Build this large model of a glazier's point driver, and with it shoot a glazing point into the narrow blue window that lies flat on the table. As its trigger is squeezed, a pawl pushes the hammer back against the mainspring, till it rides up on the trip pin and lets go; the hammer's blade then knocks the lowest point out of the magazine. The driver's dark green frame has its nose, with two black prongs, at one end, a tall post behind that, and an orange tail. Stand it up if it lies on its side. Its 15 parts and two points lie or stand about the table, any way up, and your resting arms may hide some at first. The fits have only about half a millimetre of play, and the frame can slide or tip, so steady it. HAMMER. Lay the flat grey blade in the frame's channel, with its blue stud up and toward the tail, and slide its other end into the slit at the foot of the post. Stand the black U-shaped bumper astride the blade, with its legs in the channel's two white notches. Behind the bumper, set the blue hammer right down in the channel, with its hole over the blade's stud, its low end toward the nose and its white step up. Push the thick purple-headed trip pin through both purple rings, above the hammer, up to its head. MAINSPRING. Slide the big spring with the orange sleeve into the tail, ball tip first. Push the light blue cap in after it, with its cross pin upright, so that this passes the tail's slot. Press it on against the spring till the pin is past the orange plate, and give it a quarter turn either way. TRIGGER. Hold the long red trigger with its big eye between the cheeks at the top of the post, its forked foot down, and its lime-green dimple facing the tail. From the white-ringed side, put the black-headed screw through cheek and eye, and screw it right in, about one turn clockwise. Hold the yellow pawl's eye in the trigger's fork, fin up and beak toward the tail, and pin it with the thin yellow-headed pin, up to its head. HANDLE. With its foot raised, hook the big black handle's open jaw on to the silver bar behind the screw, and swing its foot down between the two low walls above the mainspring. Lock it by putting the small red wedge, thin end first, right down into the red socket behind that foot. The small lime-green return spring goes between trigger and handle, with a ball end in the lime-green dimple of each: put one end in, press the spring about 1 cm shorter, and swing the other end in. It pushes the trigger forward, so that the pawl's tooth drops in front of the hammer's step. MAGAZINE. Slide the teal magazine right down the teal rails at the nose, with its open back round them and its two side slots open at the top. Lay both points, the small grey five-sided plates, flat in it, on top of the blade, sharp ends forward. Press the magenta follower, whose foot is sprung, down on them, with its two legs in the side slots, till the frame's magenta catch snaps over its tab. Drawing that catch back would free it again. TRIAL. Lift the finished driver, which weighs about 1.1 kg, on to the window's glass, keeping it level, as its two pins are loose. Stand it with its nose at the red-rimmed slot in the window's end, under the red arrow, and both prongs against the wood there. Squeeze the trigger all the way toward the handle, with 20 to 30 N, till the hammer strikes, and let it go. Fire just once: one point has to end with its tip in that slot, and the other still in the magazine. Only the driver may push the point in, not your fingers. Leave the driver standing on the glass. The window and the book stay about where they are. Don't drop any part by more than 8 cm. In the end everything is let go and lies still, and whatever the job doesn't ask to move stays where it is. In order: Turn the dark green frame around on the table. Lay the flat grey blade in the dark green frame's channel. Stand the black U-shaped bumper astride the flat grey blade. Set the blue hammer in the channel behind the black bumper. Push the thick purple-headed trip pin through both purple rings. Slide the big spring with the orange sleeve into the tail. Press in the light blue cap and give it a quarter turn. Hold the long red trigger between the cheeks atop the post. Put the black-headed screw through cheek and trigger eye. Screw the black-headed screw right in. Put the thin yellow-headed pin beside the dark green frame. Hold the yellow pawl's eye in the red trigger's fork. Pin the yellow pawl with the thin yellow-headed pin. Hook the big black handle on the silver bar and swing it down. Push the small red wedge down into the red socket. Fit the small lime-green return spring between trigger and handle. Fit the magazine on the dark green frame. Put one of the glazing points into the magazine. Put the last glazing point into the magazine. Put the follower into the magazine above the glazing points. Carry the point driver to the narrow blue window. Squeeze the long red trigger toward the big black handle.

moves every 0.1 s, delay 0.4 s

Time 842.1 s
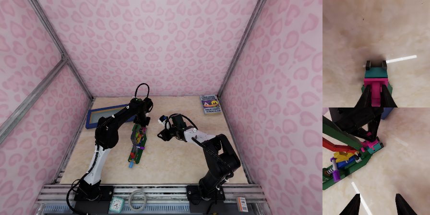C550 R499700362433567530561528574052 L469708377498600497598501479018

L487461500509504498511
L485443501516504496511
L481426500522503495515
L481419504527503494510
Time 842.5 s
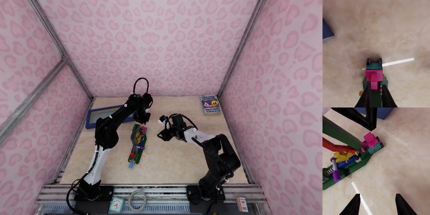C550 R499700362433567530561528574052 L470699379501600502597500478018

L483435492527502495514
L486452481526501497510
L489472472522500498514
L496479473522499497509
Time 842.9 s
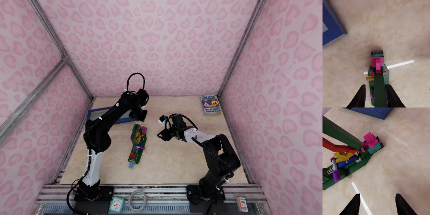C550 R499700362433567530561528574052 L466680376507598517596498474037

L500483474521498496505
L499485475520496495500
L498485477519495495500
L499486487516495495500
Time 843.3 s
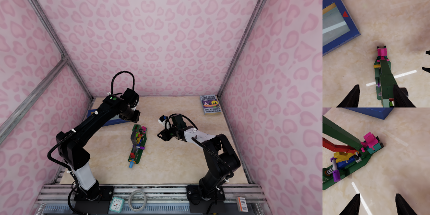C550 R499700362433567530561528574052 L460668364510593535596501471055

L500490492516495495500
L501494495516494495500
L502500495516494495500
L504499499517494494500
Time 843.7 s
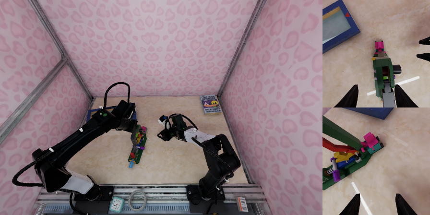C550 R499700362433567530561528574052 L458665351513587548595502470055

L506498504518494493500
L507498506518494493500
L507497506518494493500
L506495507518494492500
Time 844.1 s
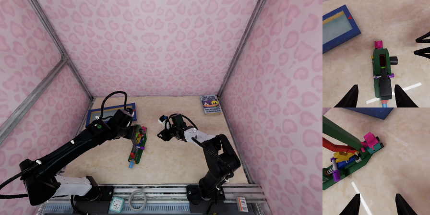C550 R499700362433567530561528574052 L458666347514582556596503471055

L505493508515494493500
L505492508514494493500
L505493507514494493500
L504496505513495494500
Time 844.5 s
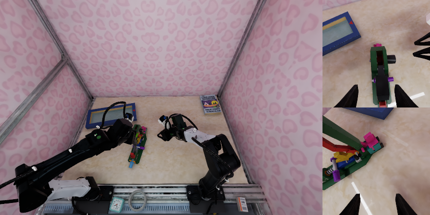C550 R499700362433567530561528574052 L459669344516573566596503473055

L503496504513495494500
L504494506512495494500
L503493506511495494500
L503492507509495494500
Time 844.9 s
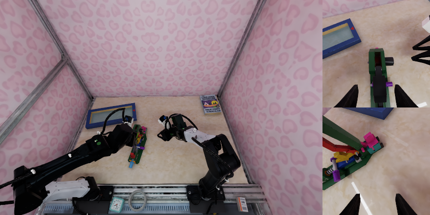C550 R499700362433567530561528574052 L460670343517567572597503475055

L502492507507495495500
L502493506506496496500
L501494505505497496500
L501495505505497496500
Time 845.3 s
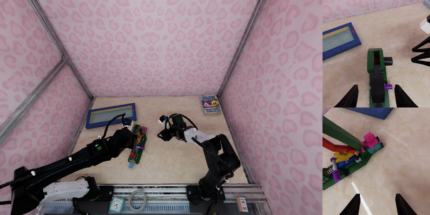C550 R499700362433567530561528574052 L461670343517562576597503476055

L501496504504497497500
L501496503503498498500
L501497502
hold
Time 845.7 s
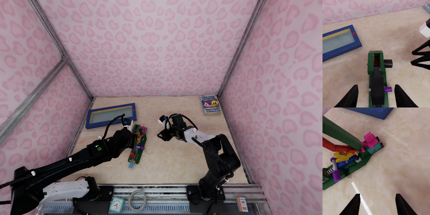C550 R499700362433567530561528574052 L461669344517560578598502478055

hold
L500502500
L500503499
L500502499
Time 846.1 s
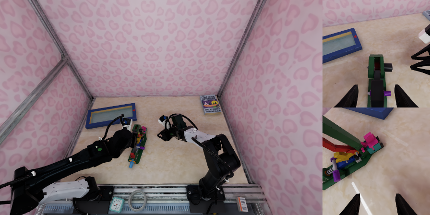C550 R499700362433567530561528574052 L461668345517557581598500480055

L500502499
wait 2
L500505505
L500508511
L502511515
L504512517
L505508512
L506506511
L506505511
